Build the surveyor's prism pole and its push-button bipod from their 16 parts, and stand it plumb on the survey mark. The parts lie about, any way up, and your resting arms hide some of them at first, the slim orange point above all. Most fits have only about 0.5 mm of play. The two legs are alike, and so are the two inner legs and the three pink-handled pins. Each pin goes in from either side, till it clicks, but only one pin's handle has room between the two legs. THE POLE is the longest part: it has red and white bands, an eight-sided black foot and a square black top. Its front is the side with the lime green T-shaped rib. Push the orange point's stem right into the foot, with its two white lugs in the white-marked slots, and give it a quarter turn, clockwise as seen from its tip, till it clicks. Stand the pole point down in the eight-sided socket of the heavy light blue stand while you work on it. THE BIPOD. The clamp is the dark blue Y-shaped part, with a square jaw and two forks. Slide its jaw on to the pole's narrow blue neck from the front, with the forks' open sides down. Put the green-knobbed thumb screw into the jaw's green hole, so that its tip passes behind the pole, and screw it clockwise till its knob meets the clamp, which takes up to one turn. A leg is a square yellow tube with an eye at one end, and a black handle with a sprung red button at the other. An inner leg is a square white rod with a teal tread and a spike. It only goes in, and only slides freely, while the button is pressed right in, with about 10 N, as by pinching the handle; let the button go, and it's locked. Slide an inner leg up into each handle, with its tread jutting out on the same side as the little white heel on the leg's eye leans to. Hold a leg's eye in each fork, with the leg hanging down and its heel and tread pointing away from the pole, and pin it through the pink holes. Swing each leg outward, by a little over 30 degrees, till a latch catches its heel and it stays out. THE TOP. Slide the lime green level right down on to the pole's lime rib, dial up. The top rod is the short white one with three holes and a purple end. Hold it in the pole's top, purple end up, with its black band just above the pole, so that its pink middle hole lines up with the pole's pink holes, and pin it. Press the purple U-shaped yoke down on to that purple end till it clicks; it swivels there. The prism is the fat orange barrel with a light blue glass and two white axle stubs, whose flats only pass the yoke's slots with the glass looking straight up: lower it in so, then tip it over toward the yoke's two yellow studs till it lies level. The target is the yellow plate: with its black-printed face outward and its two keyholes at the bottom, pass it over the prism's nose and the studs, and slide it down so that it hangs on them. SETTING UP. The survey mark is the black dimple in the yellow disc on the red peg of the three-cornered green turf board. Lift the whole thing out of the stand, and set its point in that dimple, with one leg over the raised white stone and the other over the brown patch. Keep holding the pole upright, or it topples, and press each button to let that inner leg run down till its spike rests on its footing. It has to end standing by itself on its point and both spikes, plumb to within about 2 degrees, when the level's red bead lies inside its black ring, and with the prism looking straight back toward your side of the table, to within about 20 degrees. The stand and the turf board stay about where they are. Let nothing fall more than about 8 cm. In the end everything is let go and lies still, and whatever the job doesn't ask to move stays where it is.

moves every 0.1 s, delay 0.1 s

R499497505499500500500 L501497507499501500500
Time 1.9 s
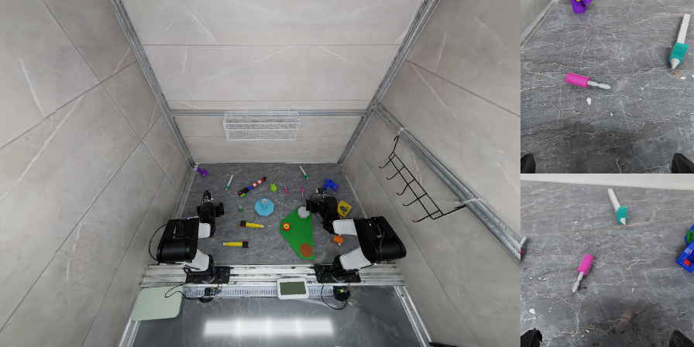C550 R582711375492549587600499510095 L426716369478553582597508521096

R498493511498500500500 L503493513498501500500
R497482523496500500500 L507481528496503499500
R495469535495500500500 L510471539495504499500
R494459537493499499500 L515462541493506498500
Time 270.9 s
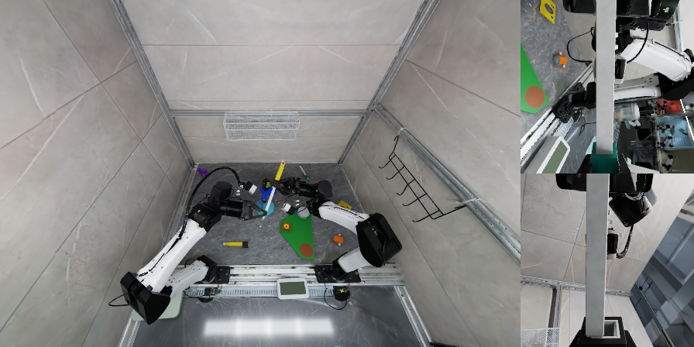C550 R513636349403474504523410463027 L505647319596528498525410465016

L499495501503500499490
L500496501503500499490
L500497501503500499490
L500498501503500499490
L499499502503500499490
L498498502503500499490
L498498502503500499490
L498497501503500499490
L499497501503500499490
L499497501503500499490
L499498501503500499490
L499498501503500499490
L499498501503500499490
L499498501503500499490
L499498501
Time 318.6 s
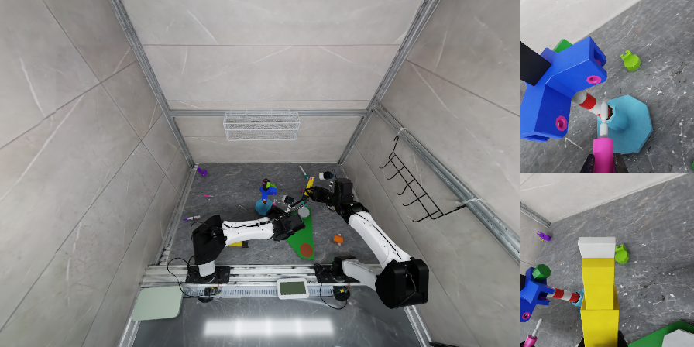C550 R559674365442548566577559525017 L517684349489547587585550484013

R462502505528474502490 L499495505503499500490
R463501504529474503490 L498497502
R463500503529474503490 L497497502
R464500502530474503490 L496498502
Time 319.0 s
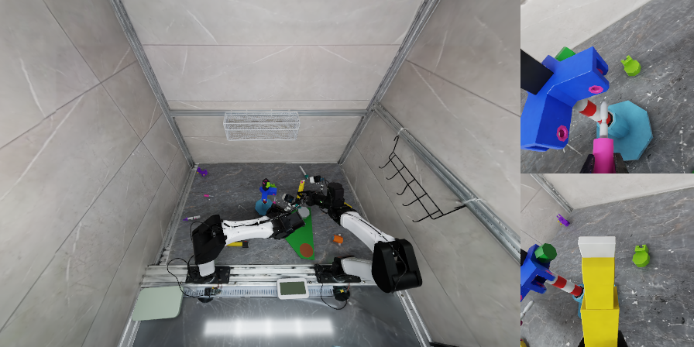C550 R550684367427536558567553552017 L517684350490546588586549484013

R464500500530474503490 L496498501
R465501499531475503490 L496498501
R465502497531475503490 L496499501
R466503496531476504490 L497499500
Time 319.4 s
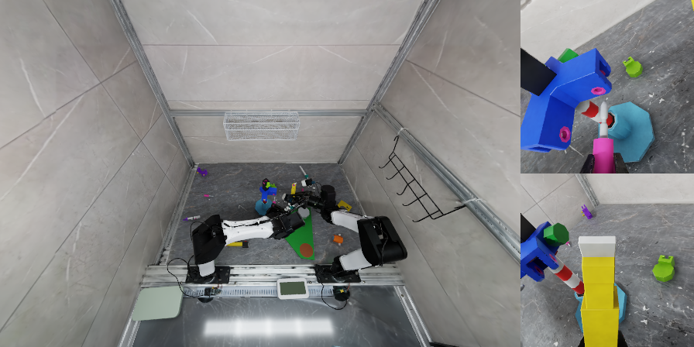C550 R541691369415525547553543573017 L517683351489545589586550486013

R467503495531476504490
R469503494530477504490
R471499495529479504490
R475492497527482504490
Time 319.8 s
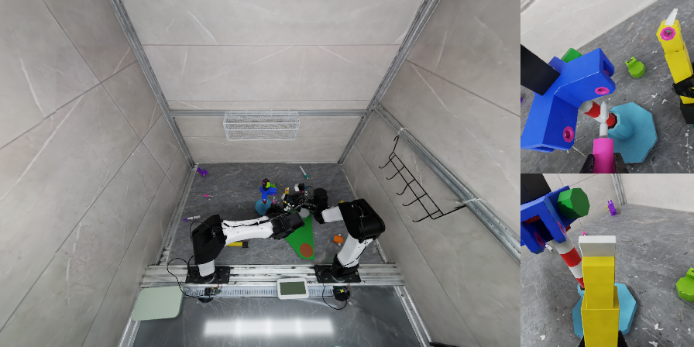C550 R533700368407517534537530588017 L516683351488544589586550486013

R479489498525484504490
R482491497521486503490
R484495496518488503490
R485498495514489502490
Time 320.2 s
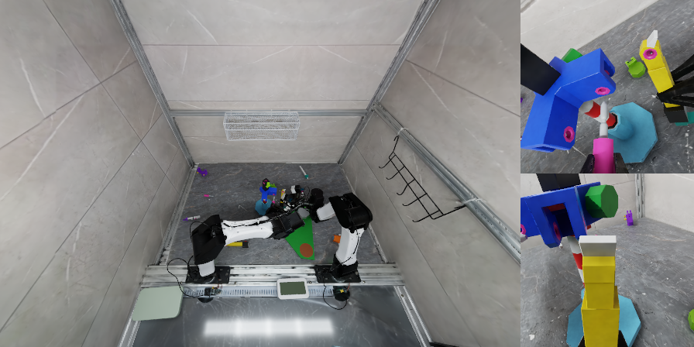C550 R529700369404509526527515595017 L516683351488545589585550486013

R486499495512490502490
R488497496510492501490
R489498497510492501490
R489500497509492501490
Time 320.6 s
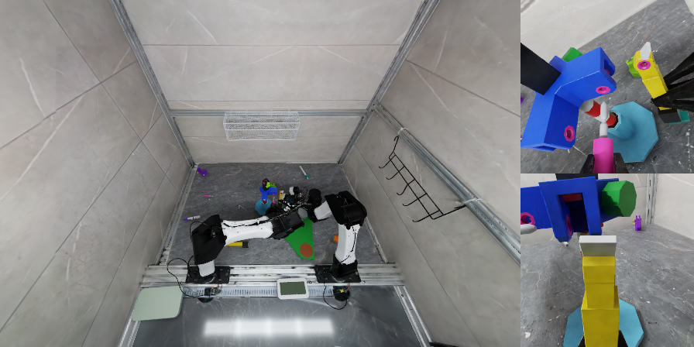C550 R527701369403507521522509597017 L516683351488545589585550486013

R489503497509492501490
R490502496507494501490
R492499495505495501490
R493497496505496501490
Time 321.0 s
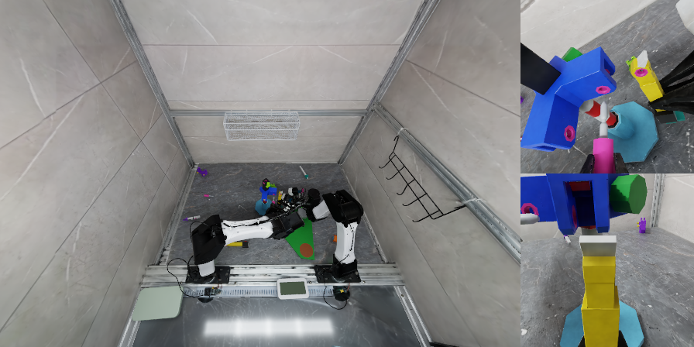C550 R526702369402506519519505598017 L516683351488545589585550486013

R494497497504496501490
R494498497504496501490
R494499497503496501490
R495499498502497500490
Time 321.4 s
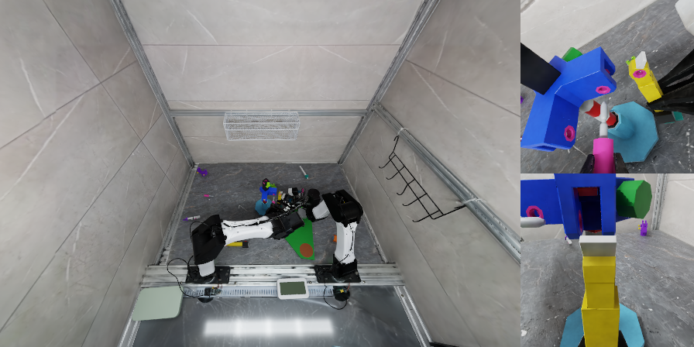C550 R525702368402505517517503599017 L516683351488545589585550486013

R497499498
hold
hold
hold
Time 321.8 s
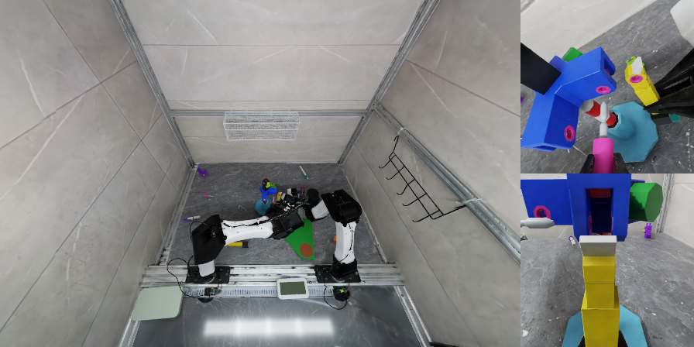C550 R524701368401504515515501599017 L516683351488545589585550486013

hold
R499500501
R498499501500499500490
R497498501
R496498500
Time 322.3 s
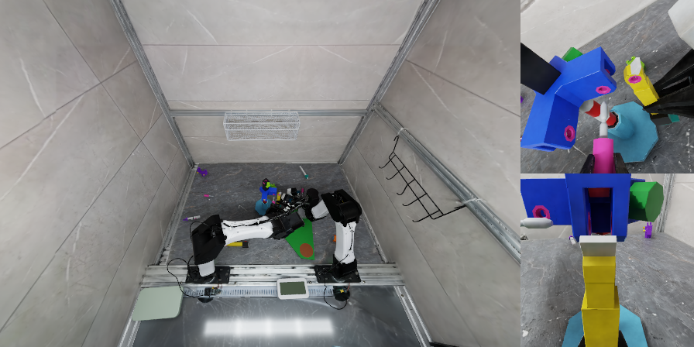C550 R524701368401504515515501599017 L516683351488545589585550486013

R496500500
R496500500499499499490
R498500501
hold
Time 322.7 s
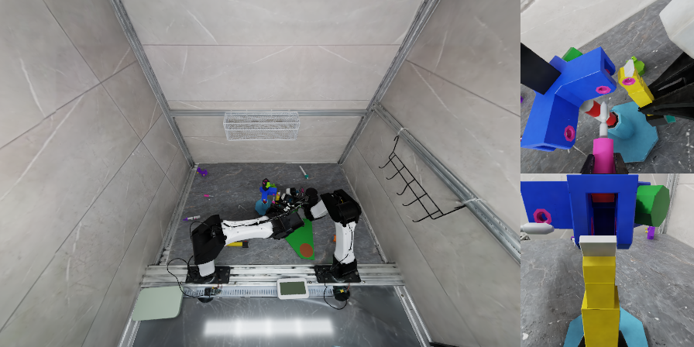C550 R522701368401505513513501599017 L516683351488545589585550486013

hold
hold
R501498500
R501497500
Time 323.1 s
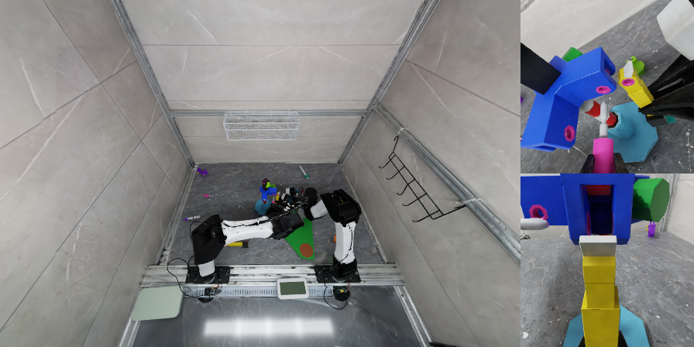C550 R522702368401505513513502599017 L516683351488545589585550486013

R501497500
R500497500
R500497500
R500498500
R501499500
hold
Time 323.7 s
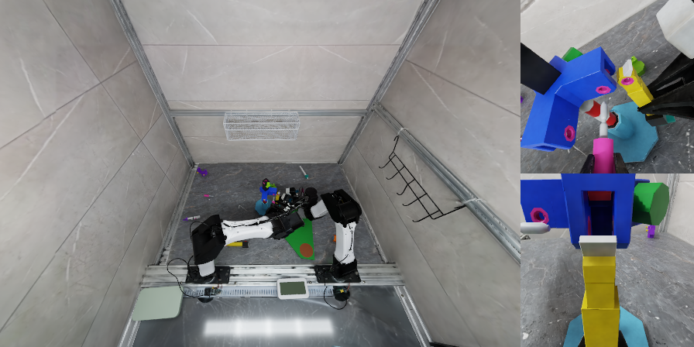C550 R522701368401505513513501599017 L516683351488545589585550486013

hold
R500500500
R499499500
R498499500
R497499501
R497499501
R496499501
R495498502
R494497502
R495497503
R496497503
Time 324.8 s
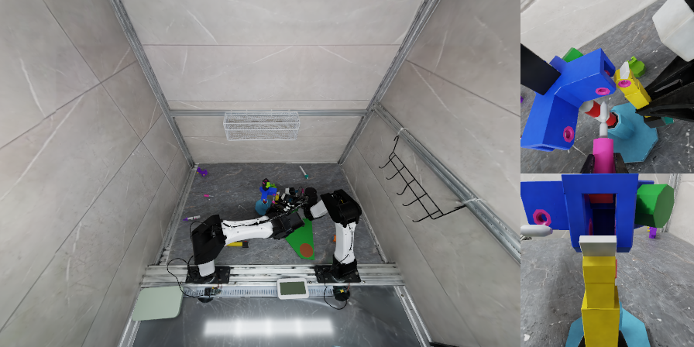C550 R521701367401505512512502599017 L516683351488545589585550486013

R497498504
R497498504
R497498504
R497499503
R498499503
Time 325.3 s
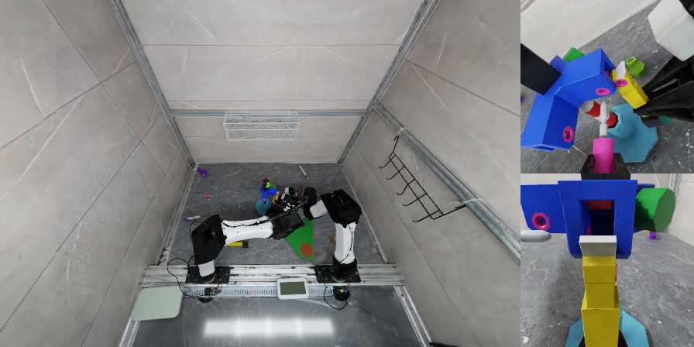C550 R521700368401505513513501599017 L516683351488545589585550486013

R499500502
hold
hold
hold
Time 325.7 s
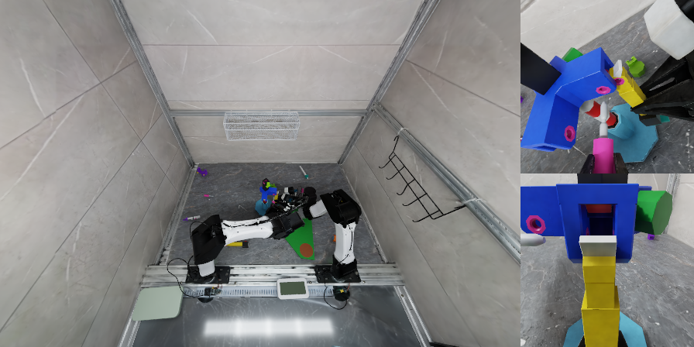C550 R520700368401505513513501599017 L516683351488545589585550486013

hold
R500500500
R499500500
R498499500
R496498500
R496498500
R496498500
R496498501
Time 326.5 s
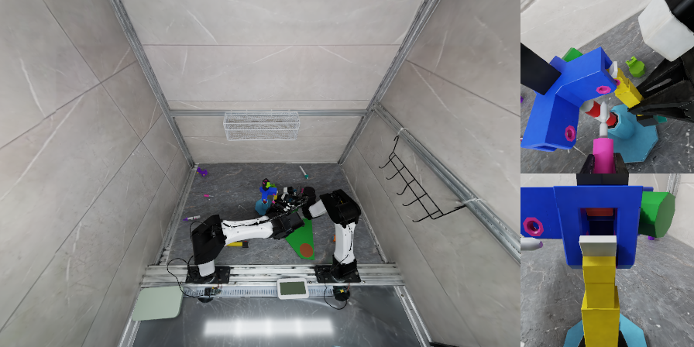C550 R519700368401505513513501599017 L516683351488545589585550486013

R496497501
R496497501
R496497501500501500490
R497497501
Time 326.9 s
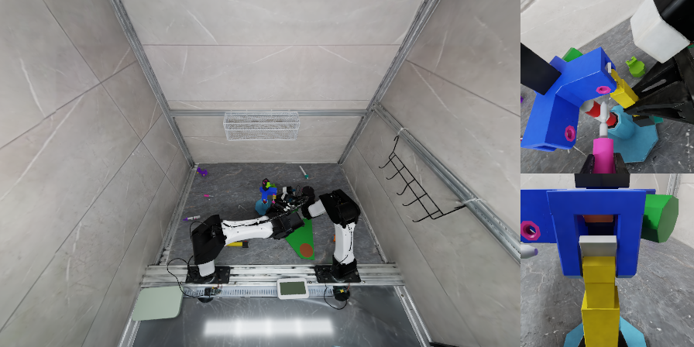C550 R518700369401506513513501599017 L516683351488545589585550486013

R497497501
R499497501
R499497500
R500497500
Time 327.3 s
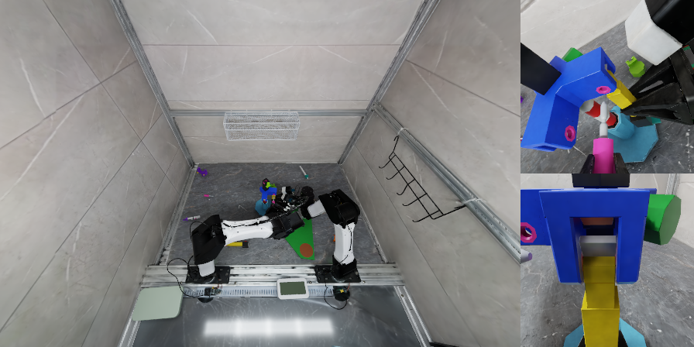C550 R517700369401506514514501599017 L516683351488545589585550486013

R500497500
R500497500
hold
hold
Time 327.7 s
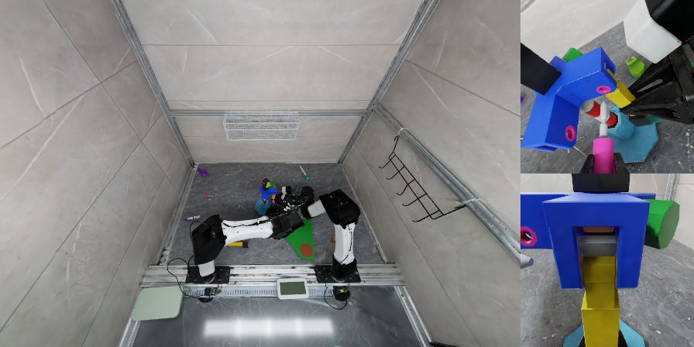C550 R517699369401505514514501599017 L516683351488545589585550486013

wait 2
L501501503500499500490
L501501506500498500490
L501502507
L500505507
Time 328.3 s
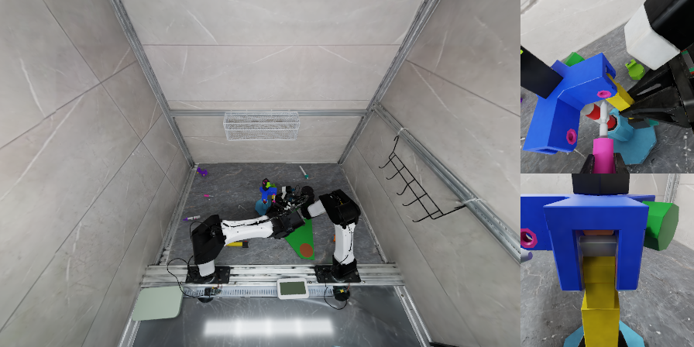C550 R517699369401505514514501599017 L517681351489544589586549487013

L499509504499499503490
L500510503499499503490
L500510502499499504490
L500510502499499504490
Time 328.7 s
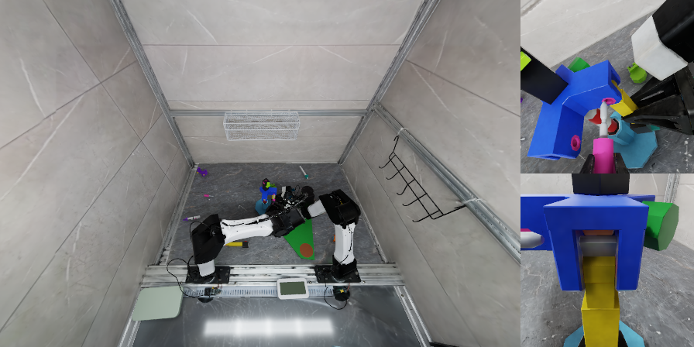C550 R517699369401505514514501599017 L517680353488544589587547488013

L500511502499499504490
L499513501499500505490
L498512501499500504490
L498508501499500503490
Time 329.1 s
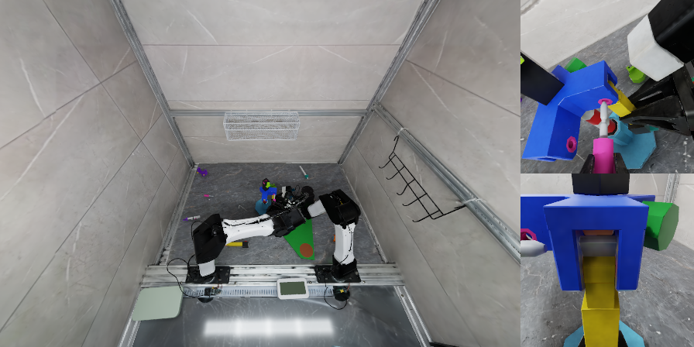C550 R517699369401505514514501599017 L517682353487544589587549488013

L497505500
L498504500
L499504499
L499503499
L499503499
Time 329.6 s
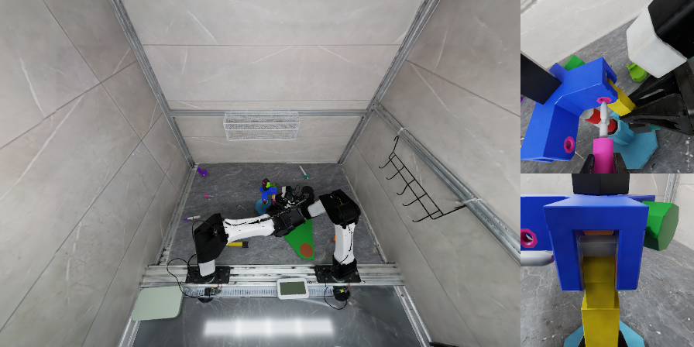C550 R517699369401505514514501599017 L517683353487544589586549488013

hold
hold
hold
hold
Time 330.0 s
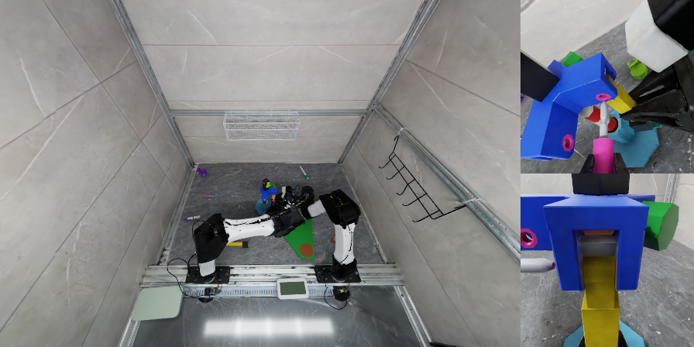C550 R517699369401505514514501599017 L517683353486545588586550488013

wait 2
L501500501
L501500502
L501500503
L501500504
L501500505
L501500505
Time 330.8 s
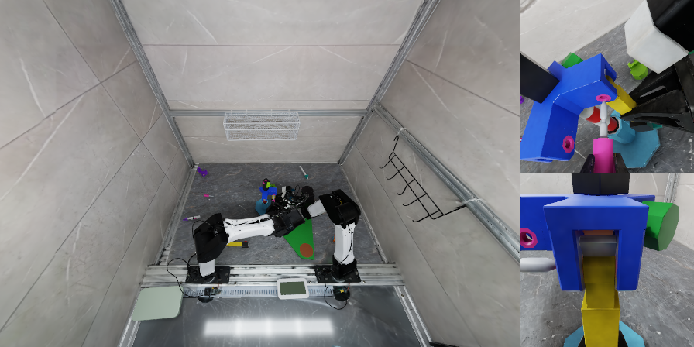C550 R517699369401505514514501599017 L516683353486544589585551488013

L502500505
L502500504
L502500504
L503500504
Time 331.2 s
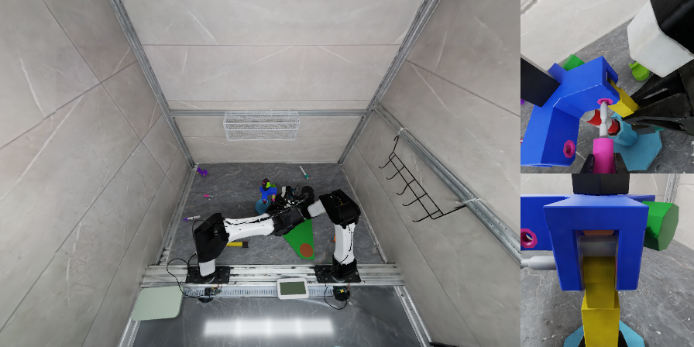C550 R517699369401505514514501599017 L516683354486544589585551488013

L503500503
L503500502
L503499502
L503499502
L503499502
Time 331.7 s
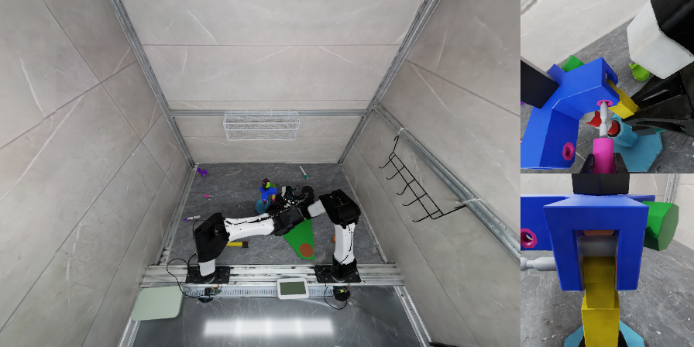C550 R517699369401505514514501599017 L516683355486544589585551488013

L502499501
L502499501
L502499500
L501498500
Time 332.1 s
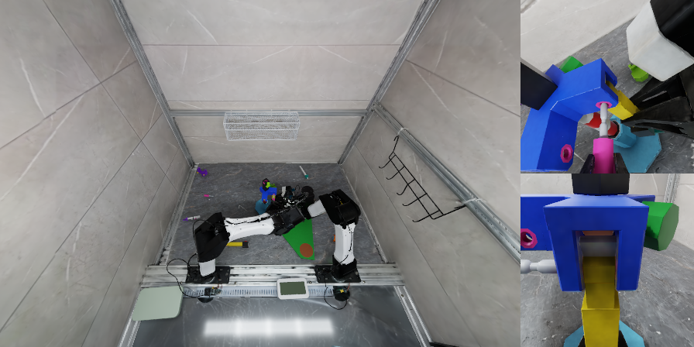C550 R517699369401505514514501599017 L517684355486544589585551488013

L501498500
L501498500
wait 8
R501500500499499499490 L500499501
L500498502
R501499500 L500498504500499500490
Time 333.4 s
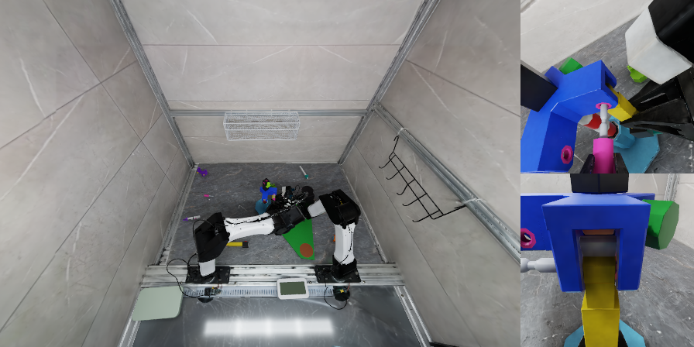C550 R517699369401506514514502599017 L517683355487545589586550488013

R501498500 L501498504
L501498505
L501499505
L501499506
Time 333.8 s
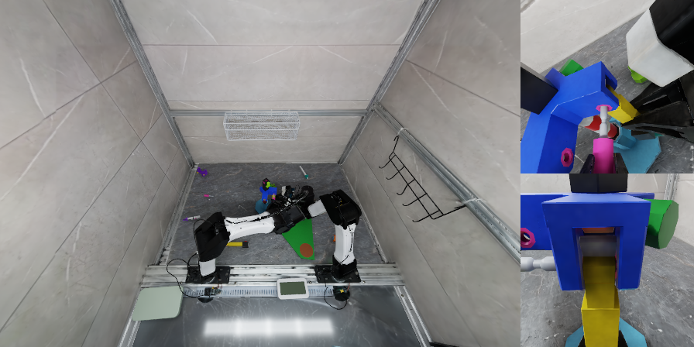C550 R517699369401507514514503599017 L517683356486545588586550488013

L501499506
L502499507
L503499507
L503499507
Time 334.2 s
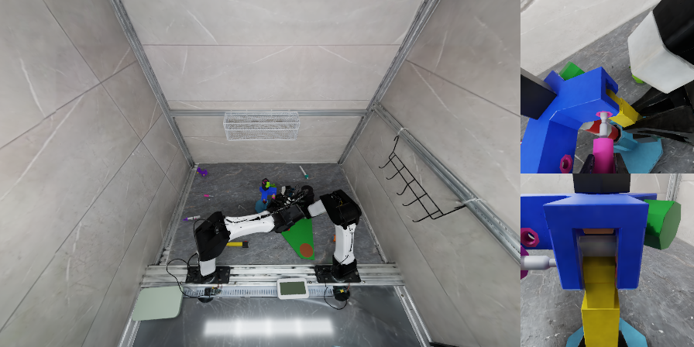C550 R517699369401506513513502599017 L517683358485545588585551488013

L503498507
L503499507
L504499507
L504499508502499498490
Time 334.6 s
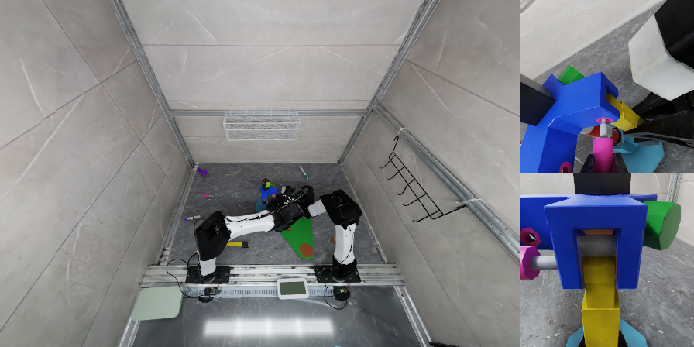C550 R517699369401506513513502599017 L517683358486545588585551487013

L503499509502499498490
L503499509502499498490
L503498508
L503498508
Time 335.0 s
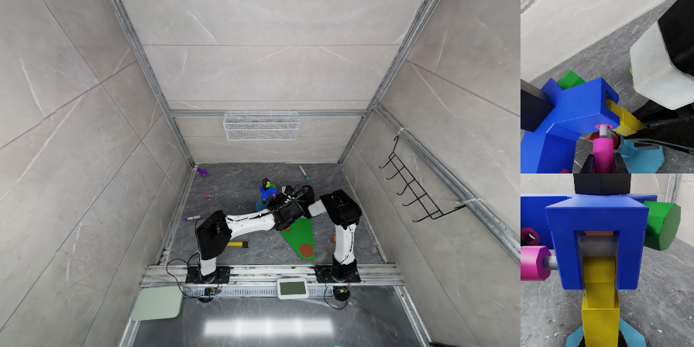C550 R517699369401507513513502599017 L517683360485545588585551488013

L502498509502499497490
L502497508502499497490
L502497508502499497490
L502497507502499498490
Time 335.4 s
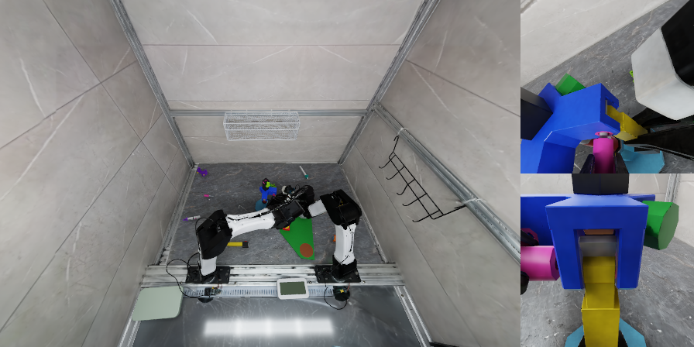C550 R517699369401507513513502599017 L517683361486545588586550488013

L502497507502499498490
L502497506502499498490
L502497504502500498490
L502497503
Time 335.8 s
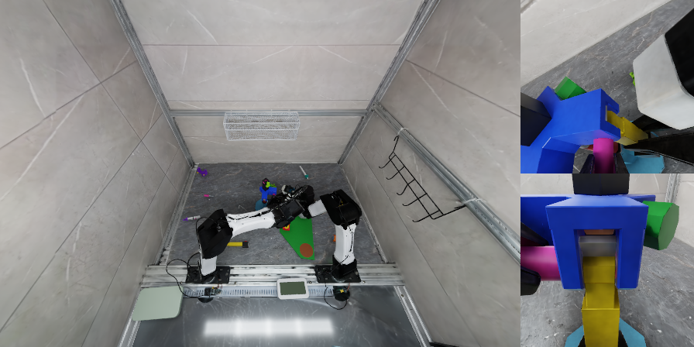C550 R517699369401506513513502599017 L517683362485545588586550488013

L501497503502500498490
L501497503502499498490
L501497503502499498490
L501498503502499498490
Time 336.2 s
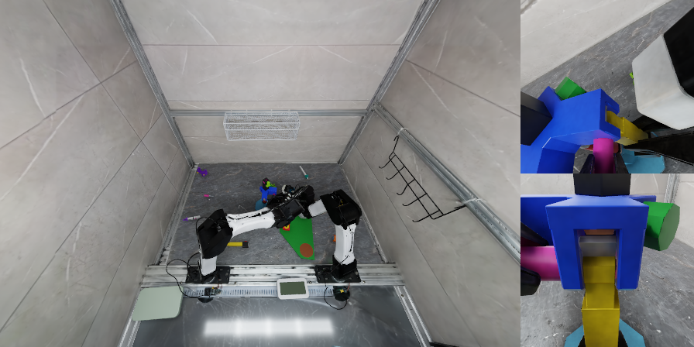C550 R517698369401506514514502599017 L518683362486545588585550488013

L501498502502499498490
L501498502
R500500500 L500500500500500500490
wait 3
L499501498
L498502496
L498502496500500500522
L498502496500500500522
L498502496499500501518
R500500502 L494505494498500504500
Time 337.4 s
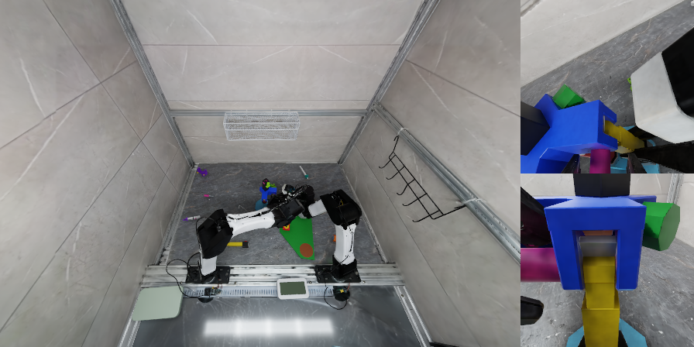C550 R517698368401506512512501599017 L519682363488544589588547489033

R500500503 L492507493497500505500
R501500503 L492507493497500506500
R500500503 L492506490497500506500
R500500503 L493504488497500506500
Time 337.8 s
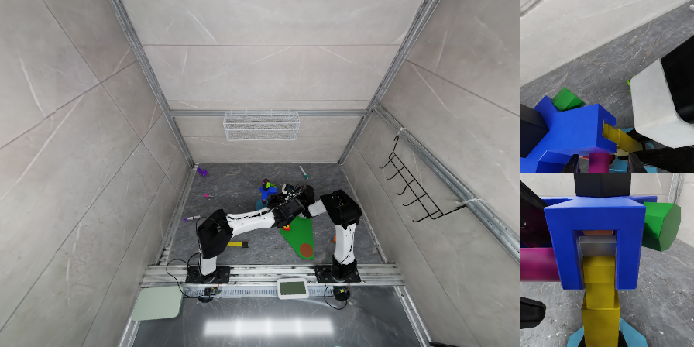C550 R517698368401506512512501599017 L519682363487544589588547490034

R500500503 L494501486497500505500
R501501502 L496497484498500504500
R501500502 L499493480499501503500
L500490480
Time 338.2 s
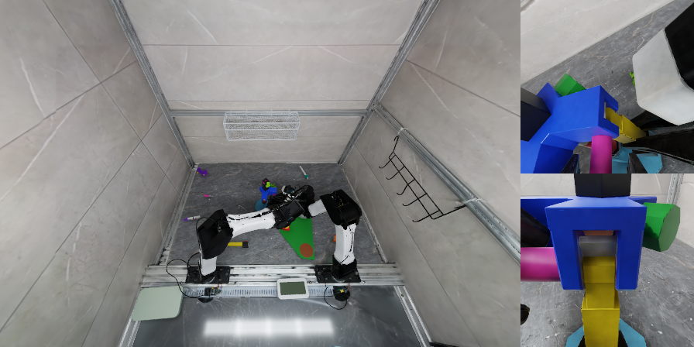C550 R517698369401506512512501599017 L518683361485545588586549489034

L500487481
L499485485
L499483487
L498483488
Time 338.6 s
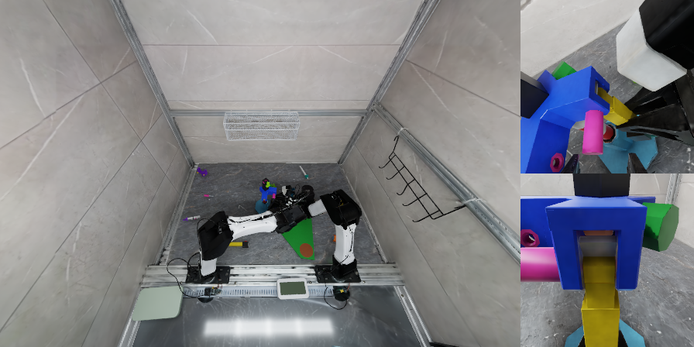C550 R517698369401506513513501599017 L519683356485546588586550488034

L498483487
L498483487
L498484488
L498484491
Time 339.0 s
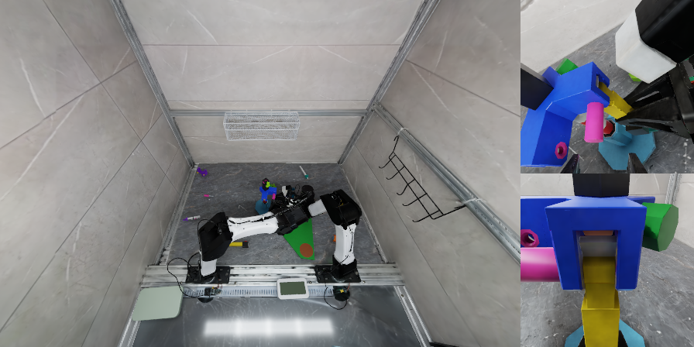C550 R517698369401506513513501599017 L519682354485546588586550489034

L497486493
L497486495
L497487495
L498487495
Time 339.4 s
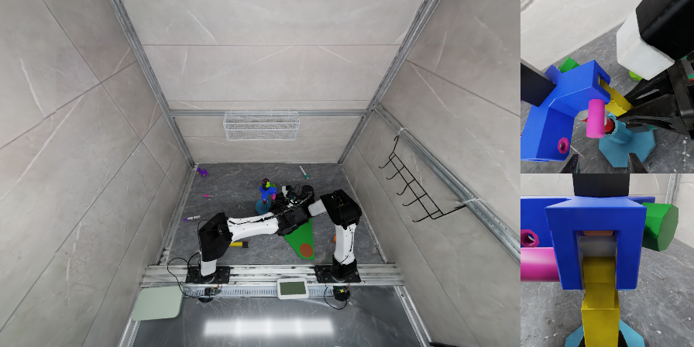C550 R517698369401506513513501599017 L519682353485546588586550489034

L498487495
L499488496
L499492497
L499497499
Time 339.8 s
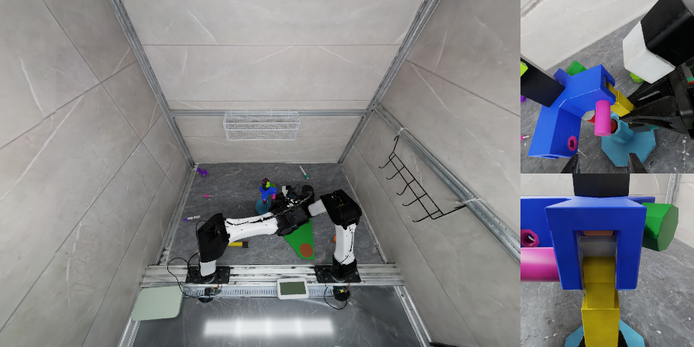C550 R517698369401506513513501599017 L519678352485545588586550489034

hold
hold
hold
hold
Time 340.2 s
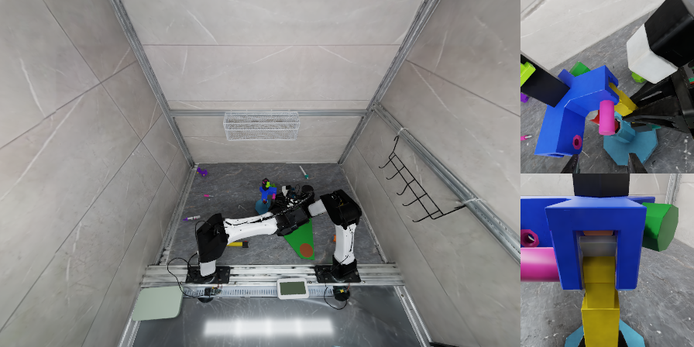C550 R517698369401506513513502599017 L518678352485545588586550489034

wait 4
R500500500500500499490
R501500500500500497490
R503500500500500494490
R504499501500500492490
R505500501500500489490
R506501501500500488490
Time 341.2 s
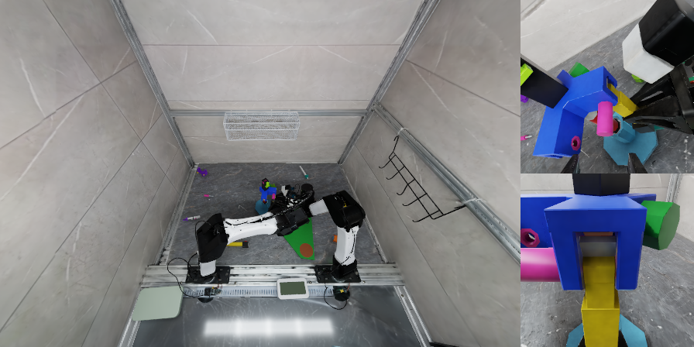C550 R518698369402513513513502599017 L518678352485545588586550489034

R508501501499500486490
R508501500499500486490
R508501500499499485490
R508500499499499485490
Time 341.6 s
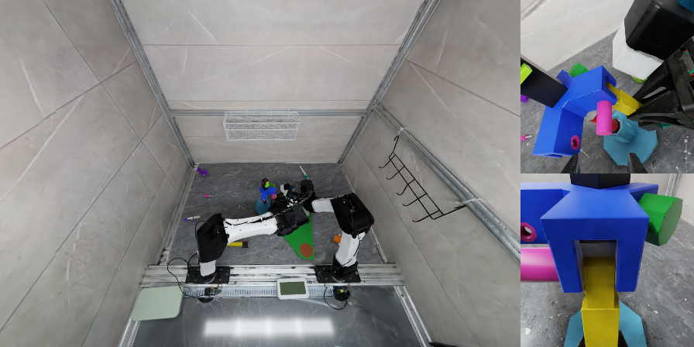C550 R520698369404526513514502599017 L518678352485545588586550489034

R508500499499499485490
R508500499499500485490
R508499499499500485490
R508499498499499485490
